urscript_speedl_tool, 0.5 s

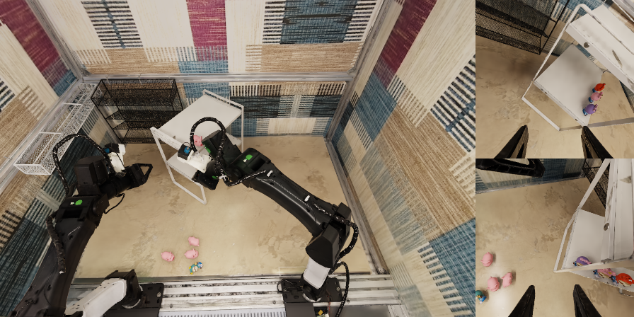R -137 587 410, -66 67 33, 33 -13 94, 39. L -326 598 438, 30 48 82, 88 -47 -5, 52. Camera 898, -1 78 63, 100 1 0

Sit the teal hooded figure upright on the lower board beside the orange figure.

speedl(in_tool([-0.060, -0.109, 0.071, 0.19, -0.22, -0.35]), a=5) # right
rq_move(151) # right
speedl(in_tool([0.000, 0.000, 0.000, 0.00, 0.00, 0.00]), a=5) # left
rq_move(110) # left
